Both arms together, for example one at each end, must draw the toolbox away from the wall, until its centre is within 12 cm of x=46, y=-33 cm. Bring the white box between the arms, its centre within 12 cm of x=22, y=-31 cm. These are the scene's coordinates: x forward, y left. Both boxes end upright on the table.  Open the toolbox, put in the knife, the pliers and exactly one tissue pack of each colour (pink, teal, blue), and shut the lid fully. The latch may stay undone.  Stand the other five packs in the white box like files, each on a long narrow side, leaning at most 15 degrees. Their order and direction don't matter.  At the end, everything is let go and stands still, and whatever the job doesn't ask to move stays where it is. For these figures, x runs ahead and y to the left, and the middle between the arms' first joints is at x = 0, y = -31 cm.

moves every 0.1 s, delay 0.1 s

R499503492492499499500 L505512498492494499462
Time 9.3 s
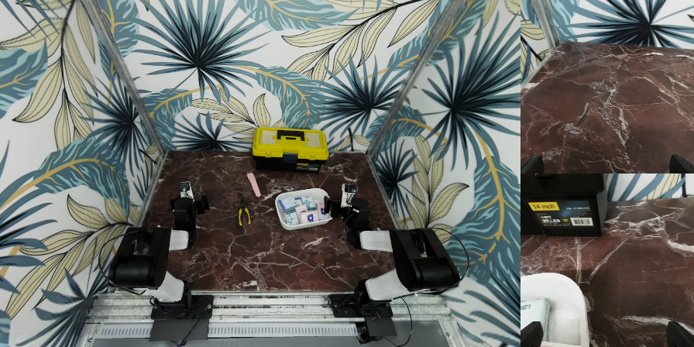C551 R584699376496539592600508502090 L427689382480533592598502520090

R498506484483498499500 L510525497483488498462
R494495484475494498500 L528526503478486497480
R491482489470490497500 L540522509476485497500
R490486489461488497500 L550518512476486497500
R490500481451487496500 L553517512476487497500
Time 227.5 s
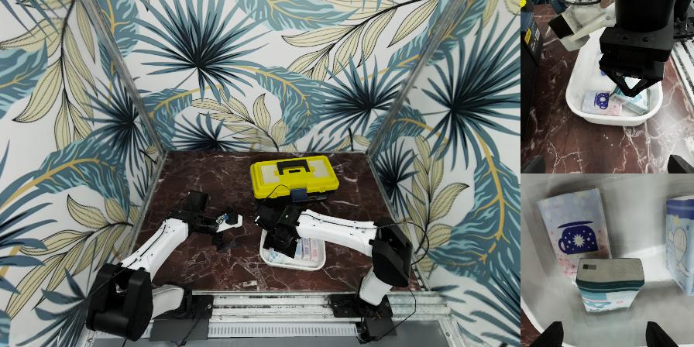C551 R517697318497600505595504469060 L490677333588547504500507400088

hold
hold
hold
hold
hold
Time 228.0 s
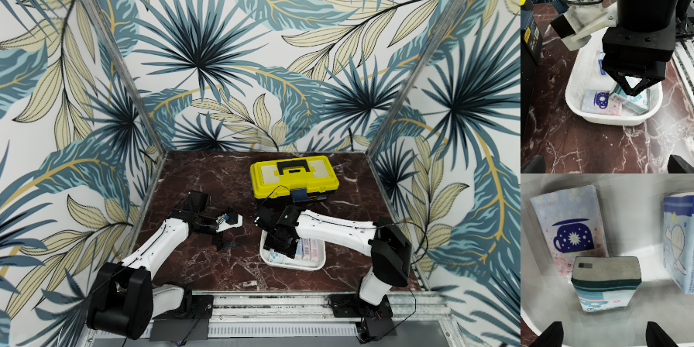C551 R517698318498600504595503469060 L490678333588547503500506400088

hold
R492512502502501503500
R485525503503502506500
R487533501503501505500
R493534500502500503500
R497525500501500501500
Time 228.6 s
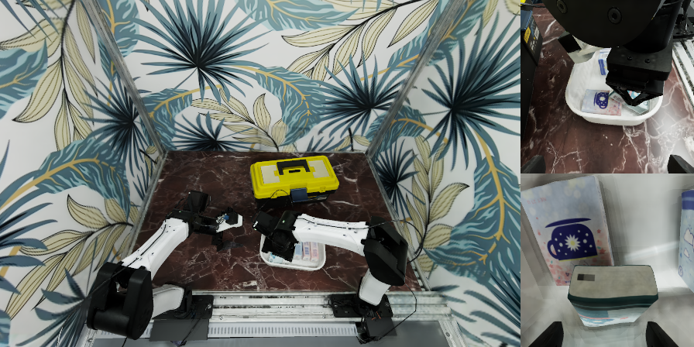C551 R516705317497600504595504468060 L490678333588547503500506400088

R501518499500500500500
R501511499
R502507499
R501505500
R501504500
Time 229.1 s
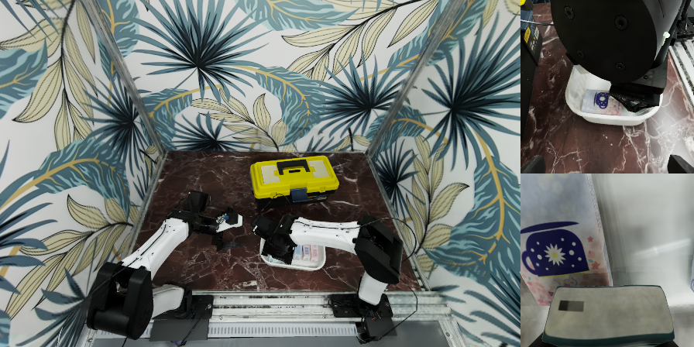C551 R516710317498600504595503468060 L490678333588547503500506400088

R501504500
R501504499
R501503500
hold
hold
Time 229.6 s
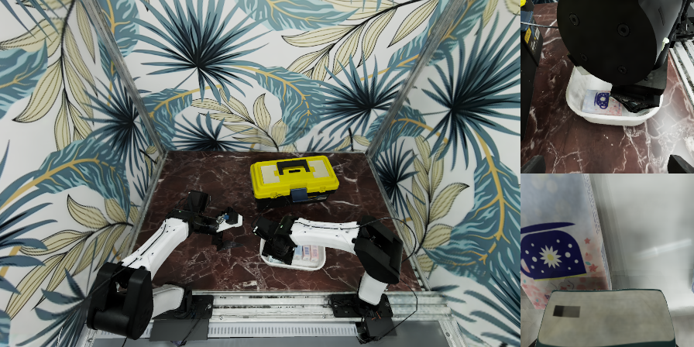C551 R516711316498600504595504468060 L490677333588547503500506400088

hold
R501501500500500500472
R501501500500500500472
R503500499500500499485
R505499498499500498491
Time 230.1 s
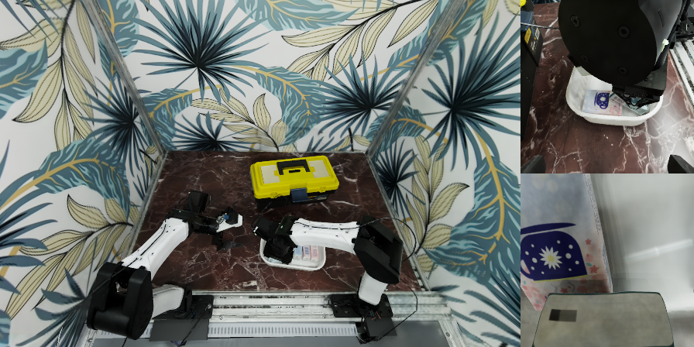C551 R516711317497600504595504468042 L490677333588547503500506400088

R509488496498500496491
R513476495497499494491
R510461497498499496490
R503448501499498500490
R494443505502495510490
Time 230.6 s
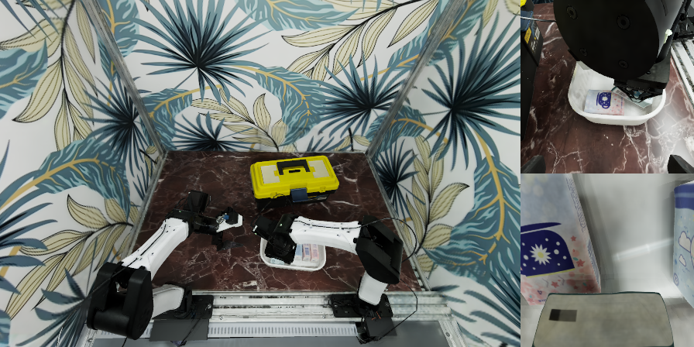C551 R518707315502600501595498468042 L490677333588547503500506400088

R488442507503491518490
R486447512507485534490 L517492503508509494500
R484450519510480547490 L533484506516519488500
R494458519512478551490 L555481509519528483500
R498461517513476551490 L570479509520535480500
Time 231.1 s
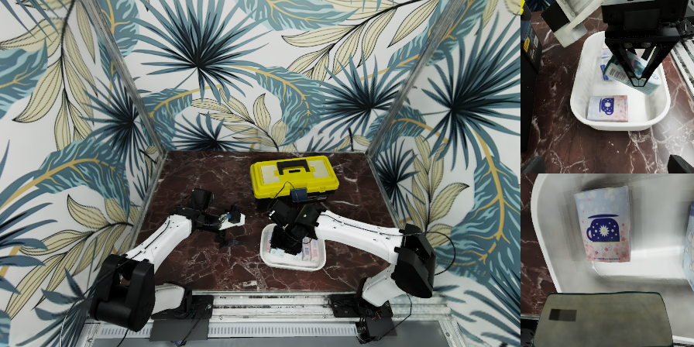C551 R518690318471596504593529478042 L495677335590545499493512401088

R500468514512480544490 L572484505517530482500
R503472512511483538490 L568489501515524484500
R504480511509490527490 L548496489508515490500
R507486511507496517490 L532502484502509495500
R501486508507497511490 L516501487499505497500
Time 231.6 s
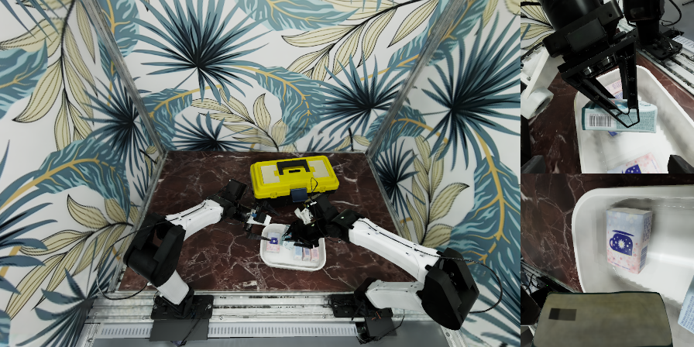C551 R527687324436577504576564489042 L519675334591534475464530412088

R496485505507497508490 L508501491499502498500
R493484503506496507490 L503503493
R494485503506497507490 L502504493
R495486504506497506490 L502505492498502500500
R495486504506498506490 L501505492498502500500
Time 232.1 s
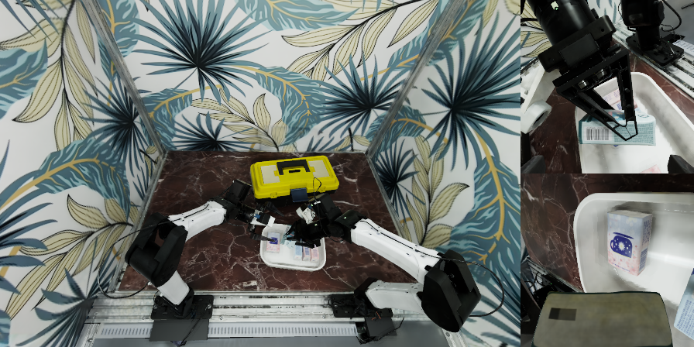C551 R528687324433574504574567490042 L521674333591532474464532412088

R496488503505498505490 L501504493
R497491503504499504490 L500503495
R498496502 L501501497
hold
hold
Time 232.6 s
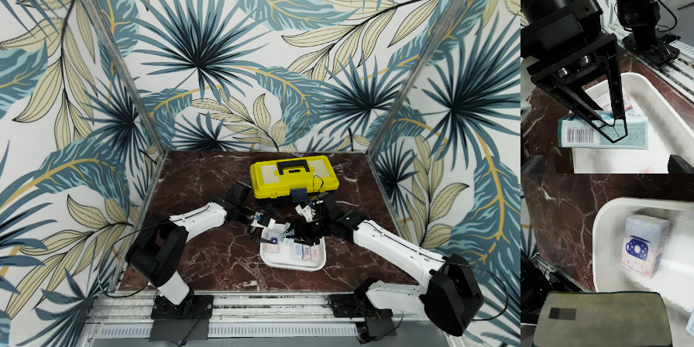C551 R526684325429570507570571495042 L522675332591532473463530412088

hold
hold
hold
hold
hold
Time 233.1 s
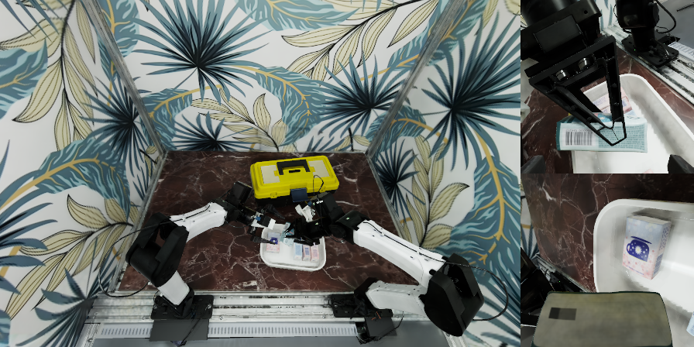C551 R526684325429570507570571495042 L522675332591532472462530412088

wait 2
L511502503502499500500
L523504506503498499500
L526507500503500500500
L522508496502501501500
L512504499
L506501504503499501500
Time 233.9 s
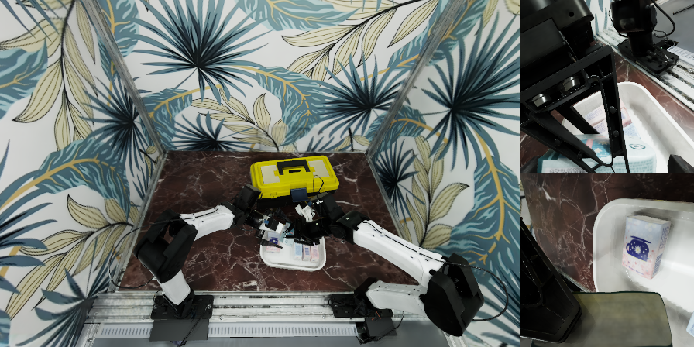C551 R526684325429570507570571495042 L529678328589531467458530414088

L502500508503498501500
L502500508503497501500
L502499508503497501500
L501498508504497500500
L501498507503498500500
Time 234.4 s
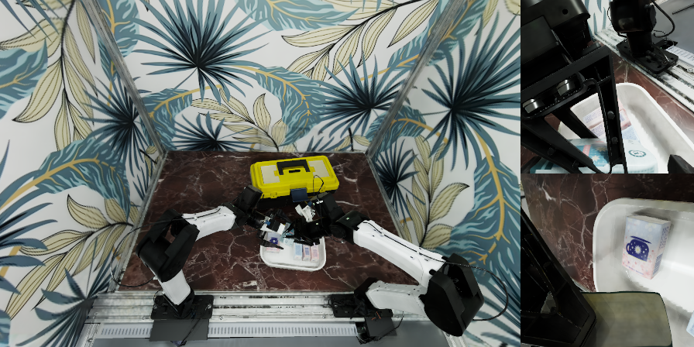C551 R526684325429570507570571495042 L530678328589531468459530414088

L501498505503499500500
L501497504
L501497503
L500498501
hold
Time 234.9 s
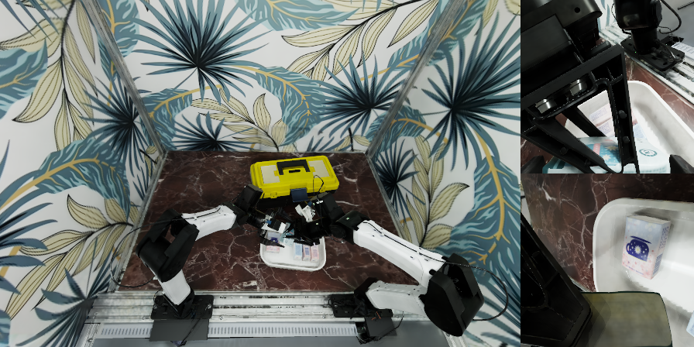C551 R526684325429570507570571495042 L530678330590532470460532414088

hold
hold
L500501499499500500462
L500500499499500500462
L500500499499500500480
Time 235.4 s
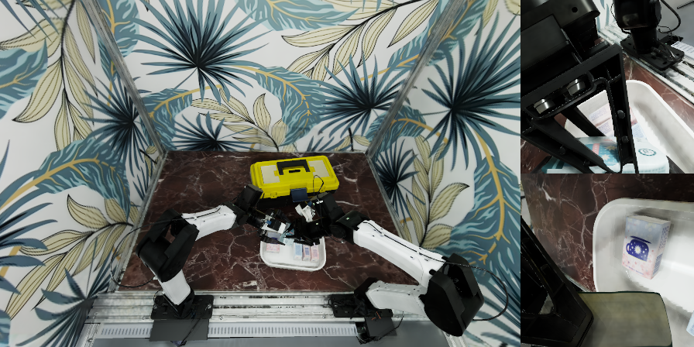C551 R526684325429570507570571495042 L530678329590532470460532414066

L500500500500500500489
L500500499500500500489
L500500500500500500489
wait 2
R501500500500500499520
R501500500500500499520
R501500500500500499513
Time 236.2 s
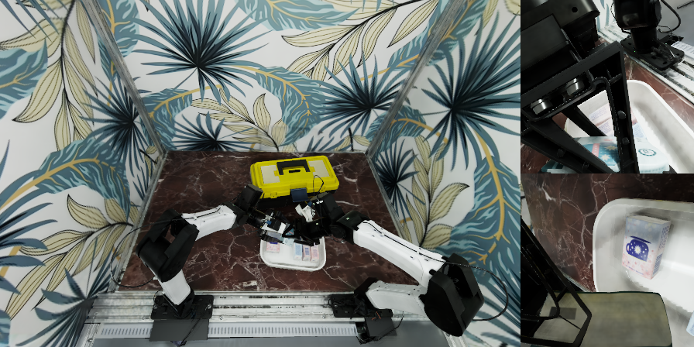C551 R526684325429570507570571495054 L530678329590532470460532414062

hold
hold
hold
R514495492498498497500
R527490484496495494500
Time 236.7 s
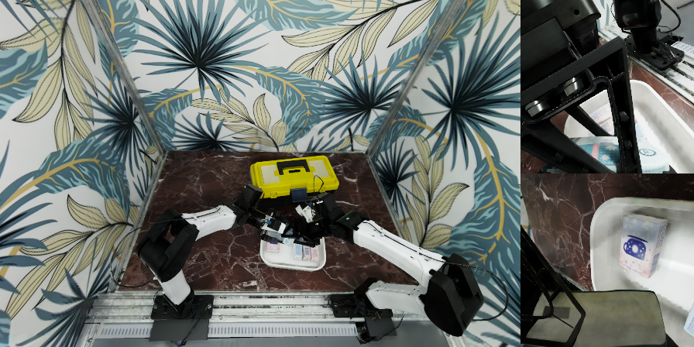C551 R527684324430571506571570494060 L530678329590532470460532414062

R549488486498496483500
R566493488499498471500
R573503495502500459500 L496511502495491513490
R573508501505500453500 L492521505491482526490
R568508506507500452500 L487527503489474539490
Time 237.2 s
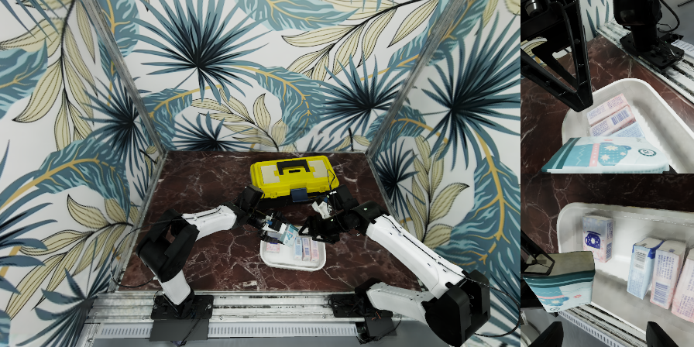C551 R547679325455589511589546495060 L530682330588540473462525411062

R565507510507501453500 L485524500490470546490
R553506508506501460500 L486517497492470546490
R542505506505500467500 L485515497493471545490
R526503504504499478500 L489511497494475538490
R514501504502499487500 L494508497495479532490
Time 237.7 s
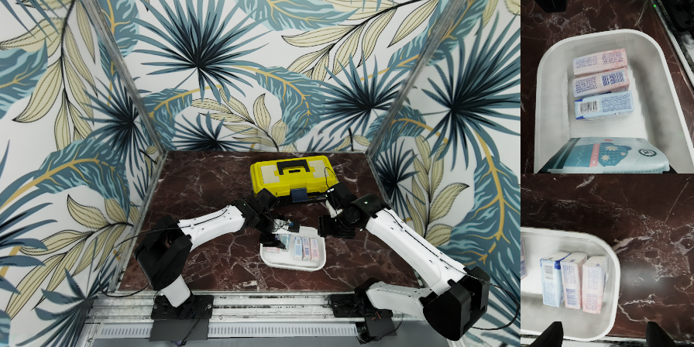C551 R562682327494598518600507496060 L531687329566574489480504402062

R507500503501499493500 L501507498496487521490
R504500502500499495500 L506504498498493512490
R502500501500499496500 L502503500499496507490
R501500501499499497500 L501502501500497504490
L500502501500498503490
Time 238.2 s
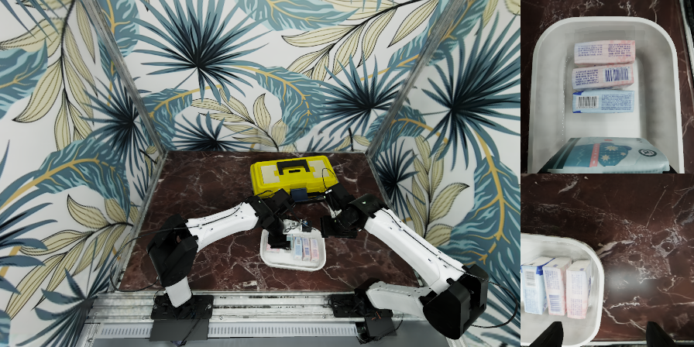C551 R565682328501598520600500497060 L534688329552585494491498400062

L500503500
L500502500
L501502501
hold
hold
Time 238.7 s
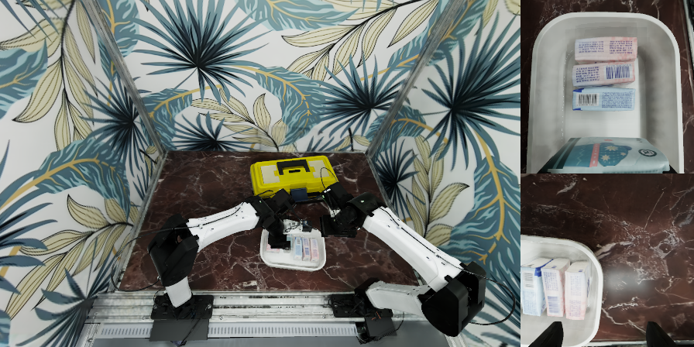C551 R565682328503598520600498497060 L534688329550586495492498400062

hold
hold
hold
L511509503502501497490
L521519506504502495490
L520533506504501495490
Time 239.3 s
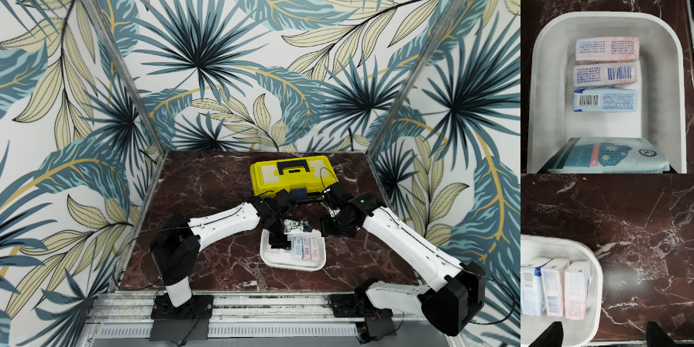C551 R565682328503598520600498497060 L535689330551586495492499400063

L513543505503500496490
L504542502501499498490
L503535502501499499490
L503525500500500500490
L502520497500500501490
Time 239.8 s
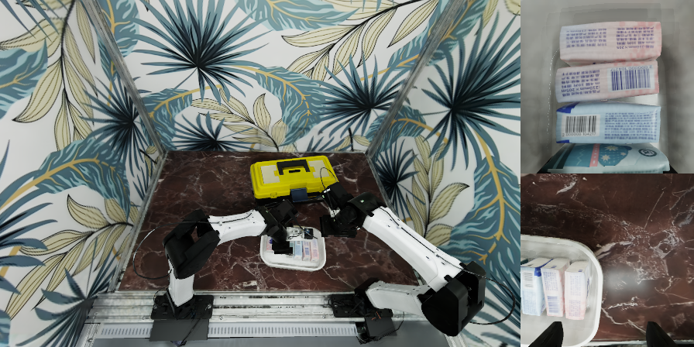C551 R565682328503598520600498497060 L538704330551586495492499400063

L500514496
L498510497
L497507499500500500526
L497507499500500500526
L496507499499500500518
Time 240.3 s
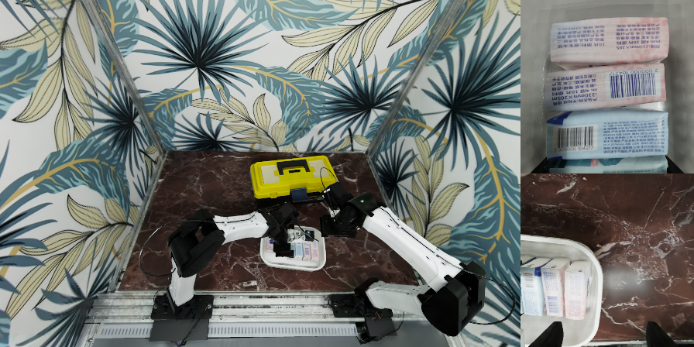C551 R565682328503598520600498497060 L539707329550586495491499400078

L496507498
L496506499
L498503499
L494490496498501502500
L488477491496501505500
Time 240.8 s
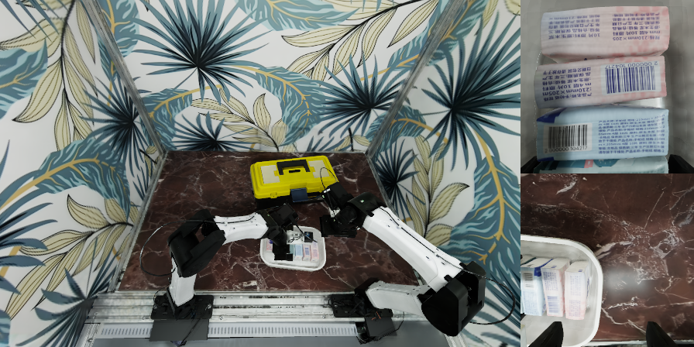C551 R565682328503598520600498497060 L538708329550587495491499400088

L493455493497503500500
L503433499501505493500
R484502502499505503500 L489430499501508484500
R467504505498510506500 L468438496499510481500
R444509506495513509500 L439457492496510480500
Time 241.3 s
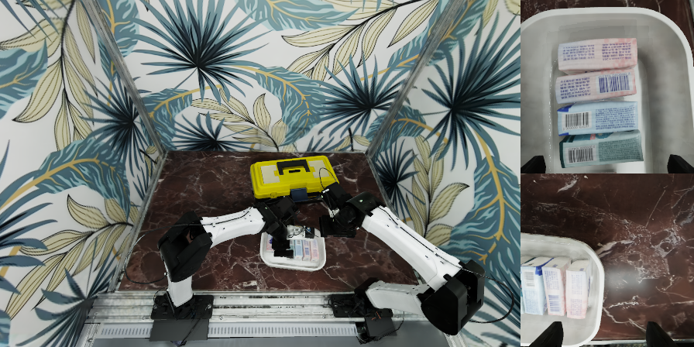C551 R563682328503598518600498497060 L536694328554584492487498401088

R428513507493516511500 L427469487494511480500
R421514506492515510500 L425474485494511479500
R419514505492515510500 L429471485496511477500
R423515506493512509500 L439473489497509480500
R427516508494510508500 L446477490498507483500
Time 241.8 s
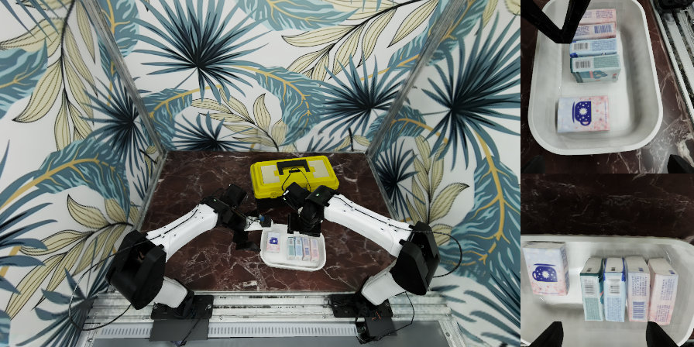C551 R534687331497600509599504488060 L505684330571569487486496401088

R446526509497507507500 L462483495499504488500
R464535508500504506500 L472488500500500492500
R489533501499503502500 L487489497500501495500
R503530495497503498500 L495490494499502496500
R505521494496503497500 L500491492498502496500
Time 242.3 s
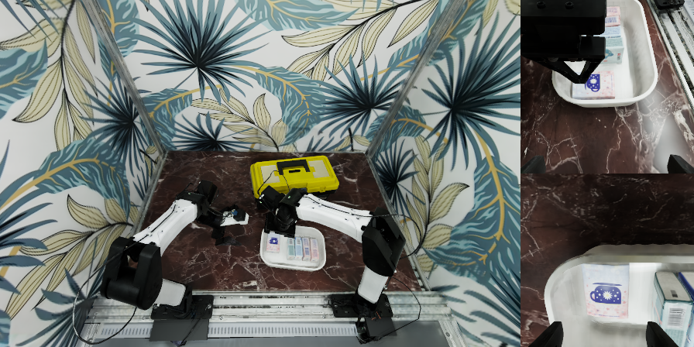C551 R517697334491599507598510485060 L491681334577563489487499401088

R504514495497502498500 L501491493498502496500
R503510496498502499500 L501491494498501497500
R503508496 L500491494498501497500
R504508495498502499500 L500492496498500497500
R504508495498502499500 L500493498
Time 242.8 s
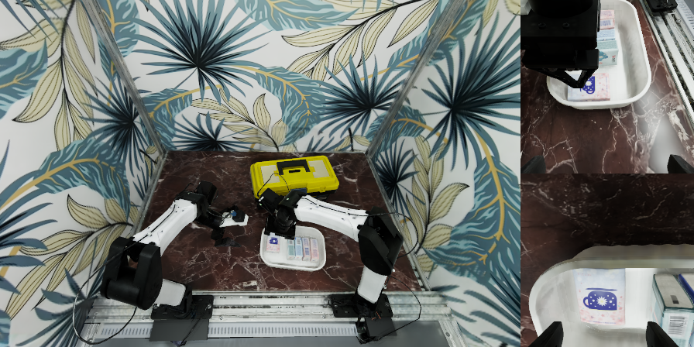C551 R517700333492600506598508484060 L491680332578561487486497401088

R503506496 L501494500
R501503498 L501495500
L501496501
L500498501
hold
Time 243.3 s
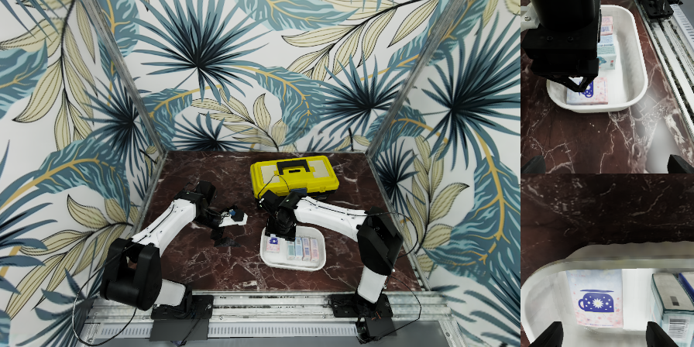C551 R518701332493600505598508482060 L491678332579560487486497401088

hold
hold
R493513501501498501500
R485526502502496503500
R486533500502496502500
R489532499501497502500
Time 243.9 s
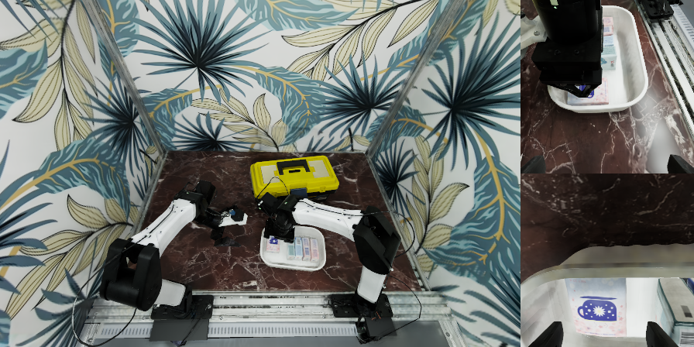C551 R517706332493600504598508483060 L491678332579559487486498401088

R495522500501498501500
R499514500500499500500
R499508501
R499504501
R499502501
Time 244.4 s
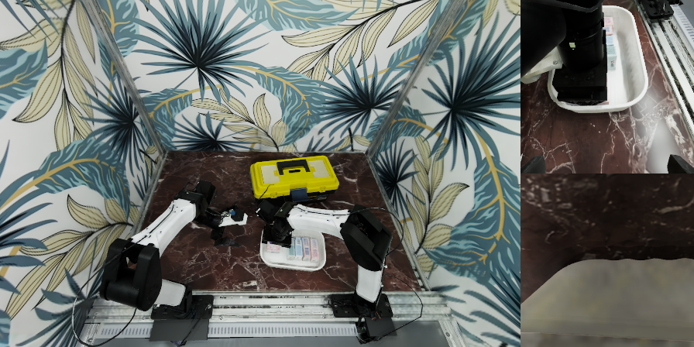C551 R516714331493600504599508485060 L491678332579559487486498401088

hold
hold
R500501500500499500472
R500501500500499500472
R502500499499499499485
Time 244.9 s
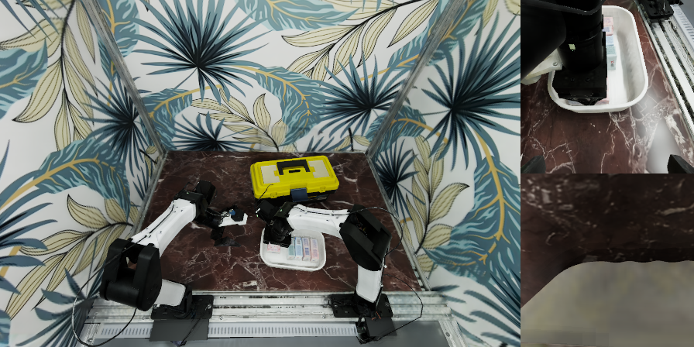C551 R515714331493600504599508485043 L491678332579559487486498401088

R505500497499499498490
R508488494498499497490
R511477492497500495490
R512463491497500495490
R510450492498500497490
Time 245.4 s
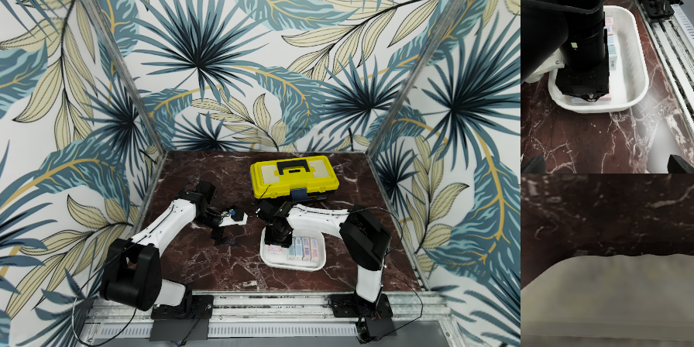C551 R518712329498600500599502485043 L491678332579559487486498401088

R499439497501499505490
R490433500502498510490
R482435504506496529490 L514495508500495501500
R476439507509494544490 L528488517500490502500
R489447502510495552490 L552479518501489501500
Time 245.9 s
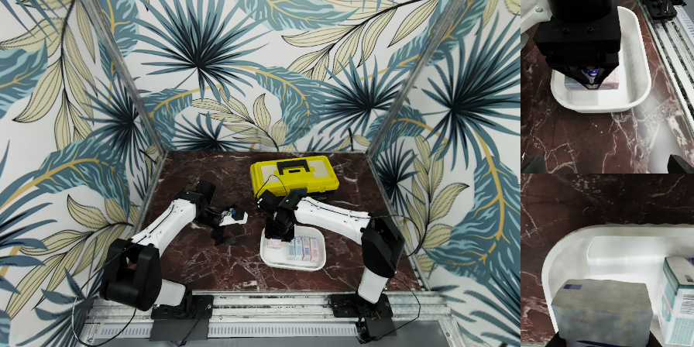C551 R515695328484599502598516488043 L492678333579560489488497401088

R496450503511496555490 L569470518502489500500
R502461502509498548490 L570477513504492498500
R504466500508498541490 L564487509505495497500
R505476502507500528490 L542506502501498499500
R508486502506501518490 L527517497498500502500
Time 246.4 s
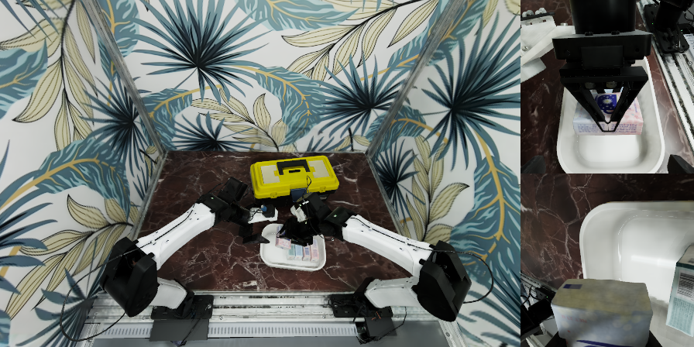C551 R524687325437577509576564486043 L518672332580560490489499401088

R502486504505500512490 L514512499
R498486505505500509490 L507508501
R494484506506499507490 L504506502
R495484505506499506490 L503506502
R496485505505499506490 L503506502
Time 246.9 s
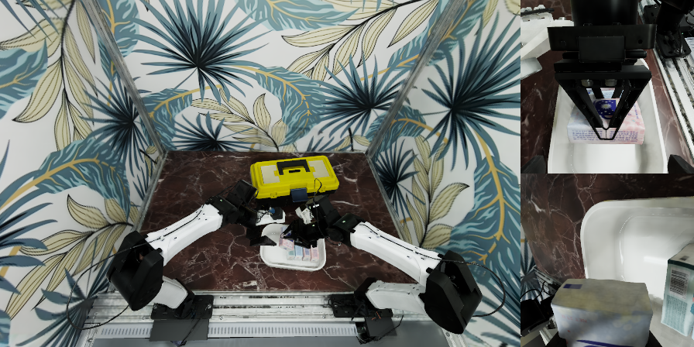C551 R525687325433574510572568485043 L520673331579560490489497401088

R496485505505499506490 L503506502
R496487504505499505490 L502506501
R498491503503500503490 L501506500
R499496502 L501504500
hold
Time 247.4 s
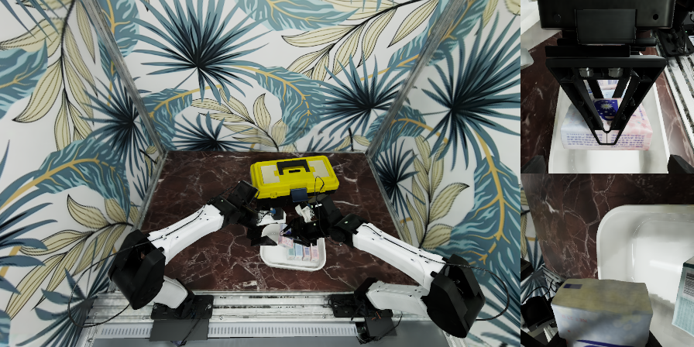C551 R524684326429570512569572489043 L521675332579561490489498401088

hold
hold
hold
L511504504501499499500
L522509508503498498500
L523514502502500499500
